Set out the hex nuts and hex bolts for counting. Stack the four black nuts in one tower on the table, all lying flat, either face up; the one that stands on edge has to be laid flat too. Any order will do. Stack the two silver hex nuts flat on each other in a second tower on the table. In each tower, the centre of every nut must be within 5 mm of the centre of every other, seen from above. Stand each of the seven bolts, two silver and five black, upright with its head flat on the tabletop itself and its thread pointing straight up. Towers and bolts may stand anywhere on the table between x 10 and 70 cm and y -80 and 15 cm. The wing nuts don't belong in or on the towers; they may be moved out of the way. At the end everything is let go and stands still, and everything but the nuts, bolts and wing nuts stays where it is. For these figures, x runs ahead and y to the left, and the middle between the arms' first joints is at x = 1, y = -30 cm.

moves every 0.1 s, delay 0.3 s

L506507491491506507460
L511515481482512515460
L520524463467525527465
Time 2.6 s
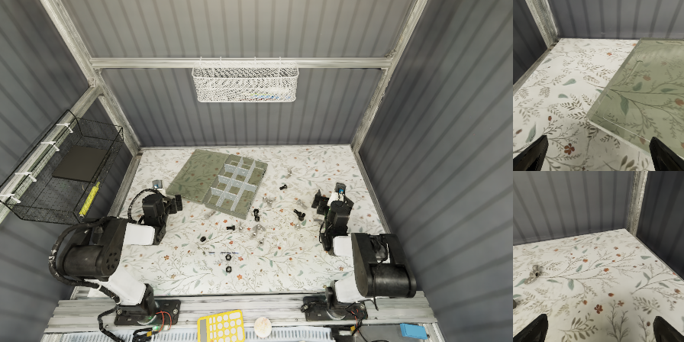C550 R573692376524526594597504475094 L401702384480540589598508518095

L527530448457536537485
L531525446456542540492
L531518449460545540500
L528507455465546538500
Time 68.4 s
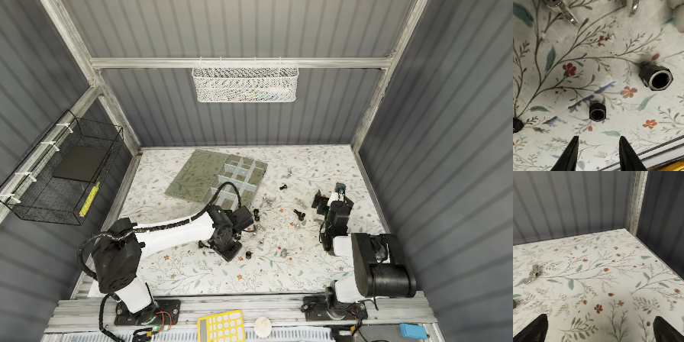C550 R573692376524526594597504475094 L471707323500600500579500438038

L505521504501498498500
L504523503
L503521502
L500522500499500501500
L499519499498500502500
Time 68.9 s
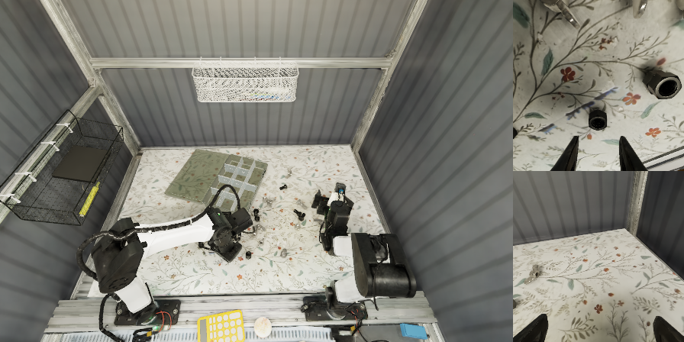C550 R573692376524526594597504475094 L471711323502600501580499440038

L498517499498500503500
L499513499498500503500
L499510499498500503500
L499508499
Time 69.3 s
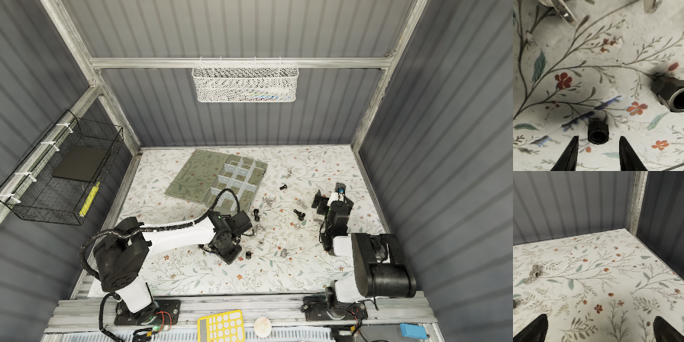C550 R573692376524526594597504475094 L471715323502600501580499440038

L499507499
L499507499
L499507499
L499506499
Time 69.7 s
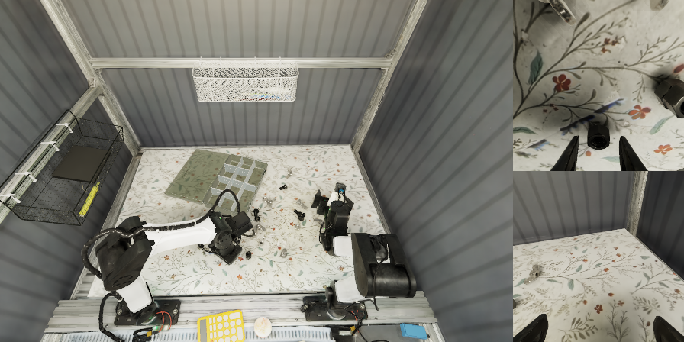C550 R573692376524526594597504475094 L471716323502600501580499440038

L500503500
hold
hold
hold
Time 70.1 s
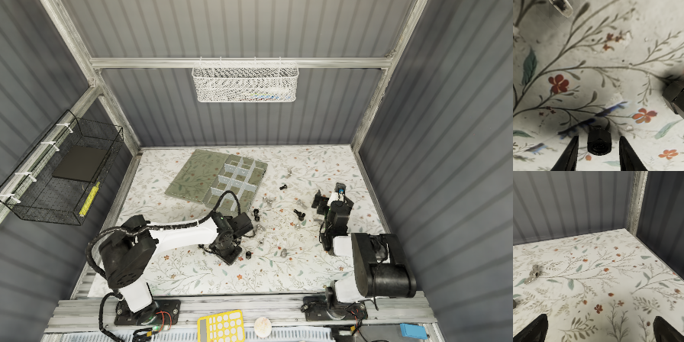C550 R573692376524526594597504475094 L470718323499600499580500440038

L501499500500500499463
L501499501500500499463
L501499501500500499481
L501499500500500499481
L501499500500501500481
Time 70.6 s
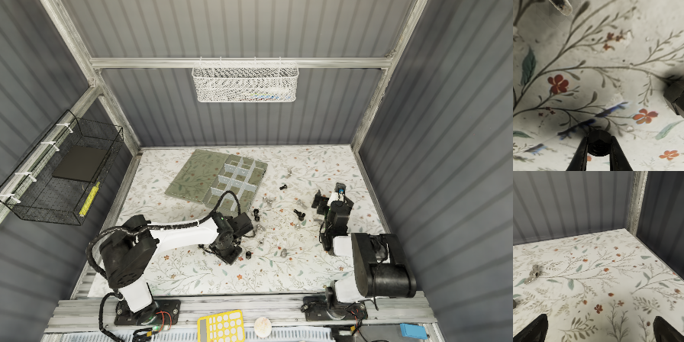C550 R573692376524526594597504475094 L470718323499600499580500440020

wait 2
L500488499
L499477498
L503465495498510503490
L507456492496520505490
L531466497499535502490
L550483500501547499490
